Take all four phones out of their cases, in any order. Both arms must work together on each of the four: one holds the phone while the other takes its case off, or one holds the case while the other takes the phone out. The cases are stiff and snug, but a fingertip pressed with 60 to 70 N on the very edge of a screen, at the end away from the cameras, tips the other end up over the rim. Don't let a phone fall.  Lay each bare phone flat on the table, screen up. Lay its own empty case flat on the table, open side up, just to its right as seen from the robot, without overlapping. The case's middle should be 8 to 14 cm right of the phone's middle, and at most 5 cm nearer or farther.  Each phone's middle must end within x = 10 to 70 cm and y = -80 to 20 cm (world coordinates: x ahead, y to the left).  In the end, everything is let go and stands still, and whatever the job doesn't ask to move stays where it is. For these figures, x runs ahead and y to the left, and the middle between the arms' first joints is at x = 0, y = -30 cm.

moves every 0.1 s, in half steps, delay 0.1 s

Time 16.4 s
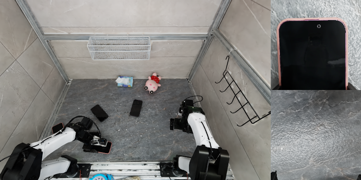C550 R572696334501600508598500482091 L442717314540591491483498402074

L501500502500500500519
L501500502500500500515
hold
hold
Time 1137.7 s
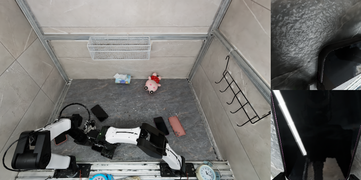C550 R465715308501600499531500595072 L429716314543587477585452477013

R504516500 L545456522507494468500
R504516500 L545458522507494468500
R504516500 L545462525508494470500
R504516500 L543464530510494469500
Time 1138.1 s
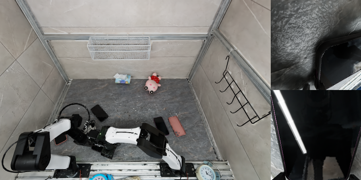C550 R465715308501600499531500595072 L429715313544587476584451478013

R504516500 L544464532510494469500
R504516500 L543464530510494469500
R504516500 L539468528509494472500
R504516500 L536474518506494475500
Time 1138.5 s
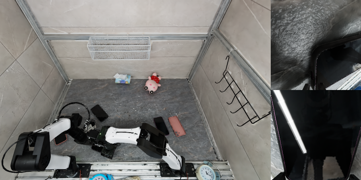C550 R465715308501600499531500595072 L430714315547586479583449477013

R504516500 L530480512504496479500
R504516500 L526484508503496482500
R504516500 L518488508501496486500
R504516500 L513492506501496490500
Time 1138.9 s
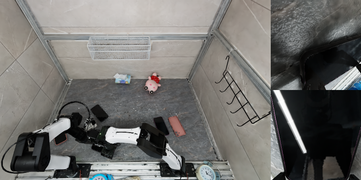C550 R465715308501600499531500595072 L433712317553583480579444477013

R504516500 L507496505501498495500
R504516500 L502498503
R504516500
R504516500
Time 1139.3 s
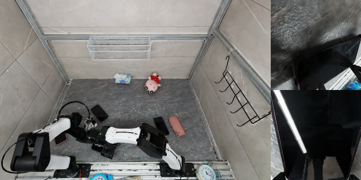C550 R465715308501600499531500595072 L435711317556580481577441478013

R505516501
R504516500
R504516500 L490508503501500506500
R504516500 L485512502502500508500
R504516500 L480516502502502511500
R504516500 L478518501501502513500
R504516500 L474520499501502513500
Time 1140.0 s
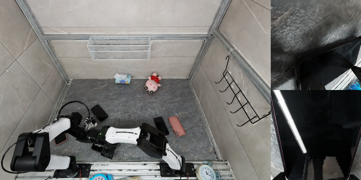C550 R465715308501600499531500595072 L434711318555582483578442477013

R504516500 L477524497500502512500
R504516500 L482528497499502510500
R504516500 L486526492498504508500
R504516500 L487522489497504506500
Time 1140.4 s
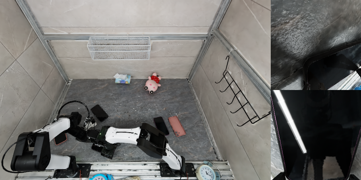C550 R465715308501600499531500595072 L433713320554583484580444476013

R504516500 L489518485495504507500
R504516500 L488518484494504506500
R504516500 L488518484494504506500
R504516500 L488518484494504506500
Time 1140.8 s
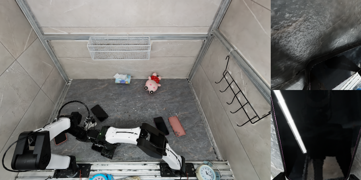C550 R465715308501600499531500595072 L433713320553583484580445476013

R504516500 L491514484496502505500
R504516500 L493510488
R504516500 L497504495
R504516500
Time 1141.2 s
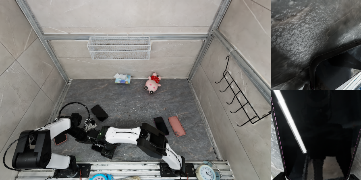C550 R465715308501600499531500595072 L431715318551584482581446476013

R504516500
R504516500
R504516500 L502498503
R504516500 L506496506
R504516500 L504498507
R504516500 L504500507
R504516500 L504500507
R504516500 L504498507
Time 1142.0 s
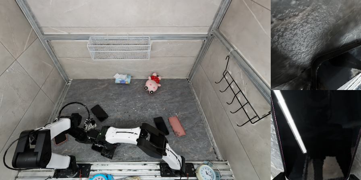C550 R465715308501600499531500595072 L431716318551584482581446476013

R504516500 L503498505
R504516500 L503498505
R504516500 L503498505
R504516500 L503498505
R504516500 L503496505
R504516500 L503496505
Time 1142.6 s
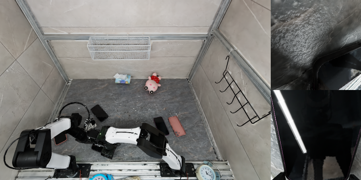C550 R465715308501600499531500595072 L431716318551584482581446477013

R504516500 L503496505
R504516500 L502496503
R504516500
R504516500
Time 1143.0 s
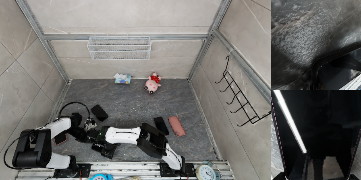C550 R465715308501600499531500595072 L431715319551584482581446477013

R504516500
R504516500
R504516500 L502496499499502498500
R504516500 L503494498
R504516500 L503498498
R504516500 L503502494
R504516500 L503502494
R504516500 L503502494
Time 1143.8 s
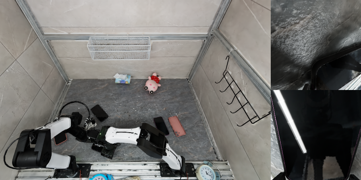C550 R465715308501600499531500595072 L432715319551584483581446476013

R504516500 L503502494
R504516500 L501502495
R504516500 L501502495
R504516500 L501502495
R504516500 L501500495
R504516500 L501500495
R504516500 L500502496
R504516500 L500502496
R504516500 L500502496
R504516500 L500502496
R504516500 L500502496
R504516500 L500502496
R504516500
R504516500
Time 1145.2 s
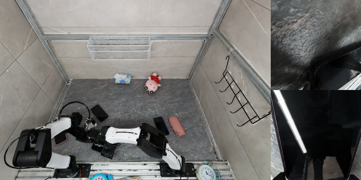C550 R465715308501600499531500595072 L432715319551584482580446476013

R504516500
R504516500
R504516500 L502502496497502499500
R504516500 L507506491495504499500
R504516500 L506508490493504500500
R504516500 L504508491493504500500
R504516500 L504508491493502500500
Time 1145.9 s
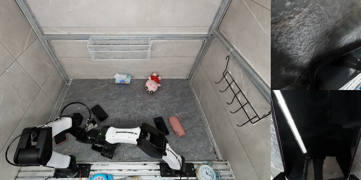C550 R465715308501600499531500595072 L432716318551583479580445477013

R504516500 L503508489493502500500
R504516500 L502510480491504501500
R506516499 L504512472489504502500
R506516499 L504516475492504502500
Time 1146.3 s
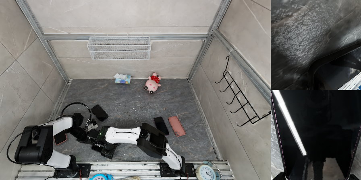C550 R465715308501600499531500595072 L433717317552582477579444477013

R506516499 L503518477492504502500
R507516500 L502524480495506503500
R507516500 L503530485498506504500
R504516500 L504534486500508504500
R506516499 L503540489503508505500
R506516499 L502544492503508505500
R504516500 L503548498506510506500
R506516499 L503548498509510507500
R504516500 L503546501509510507500
R506516499 L503546501509510507500
R506516499 L503546501509510507500
R505516501 L502546499509510507500
R506516499 L502546499509510507500
R506516499 L502546499509510507500
R504516500 L503546501509510507500
R506516499 L503546501509510507500
R507520500499500494500 L503546501509510507500
R509522499499500494500 L503546501509510507500
R511526498498500492500 L503546501509510507500
R512528497498500492500 L503546501509510507500
R512528497498500492500 L503546501509510507500
R512528497498500492500 L503546501509510507500
R512528497498500492500 L503546501509510507500
R512528497498500492500 L503546501509510507500
R512528497498500492500 L503546501509510507500
R512528497498500492500 L503546501509510507500
R512528497498500492500 L502546499509510507500
R512528497498500492500 L503546501509510507500
R512528497498500492500 L502546499509510507500
R512528497498500492500 L502548499509510507500
R512528497498500492500 L502550499510510508500
R512528497498500492500 L502550499510510508500
R512528497498500492500 L502550499510510508500
R512528497498500492500 L502550499510510508500
R512528497498500492500 L502550499510510508500
R512528497498500492500 L502550499510510508500
R512528497498500492500 L502550499510510508500
R512528497498500492500 L502550499510510508500
R512528497498500492500 L502550499510510508500
R512528497498500492500 L502550499510510508500
R512528497498500492500 L502550499510510508488
R512528497498500492500 L502550499510510508488
R512528497498500492500 L499546498509510507490
R512528497498500492500 L499548494505510509491
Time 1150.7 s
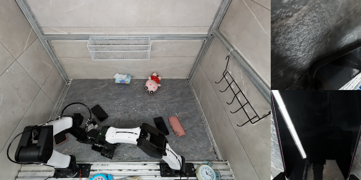C550 R465715308501600499531500595072 L433717317552582477579444477011

R512528497498500492500 L499544498510510508491
R512528497498500492500 L499544498510508508491
R512528497498500492500 L499544498509508507491
R512528497498500492500 L499544498507508508491
R512528497498500492500 L499544498507508508491
R512528497498500492500 L499544498507508508491
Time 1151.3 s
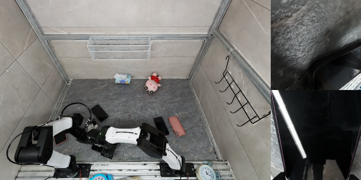C550 R465715308501600499531500595072 L433717317552583478579444476010

R512528497498500492500 L499544498507508508491
R512528497498500492500 L499544498507508508491
R512528497498500492500 L499544498507508508491
R512528497498500492500 L500500500500500500491
R512528497498500492500
R512530497498500492500 L500502496
R512530497498500492500 L499504494
R512530497498500492500 L497502495
R512530497498500492500 L497502495
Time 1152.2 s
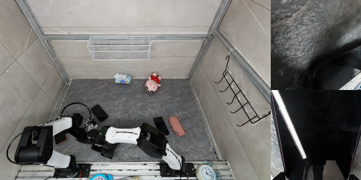C550 R465715308501600499531501595072 L432717317553582478579443476009

R512530497498500492500 L497500495
R512530497498500492500 L499502494
R512530497498500492500 L500502493
R512530497497500490500 L500502493
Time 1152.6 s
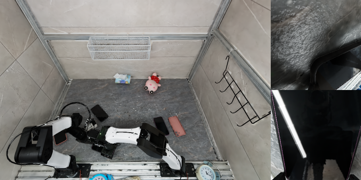C550 R465715308501600499531501595072 L432716318552582478579443476002

R512530497498500492500 L500504493498502501511
R512528497498500492500 L500502493498502501511
R512528497498500492500 L500502493498502501509
R512528497498500492500 L502502492
R512528497498500492500 L501502495
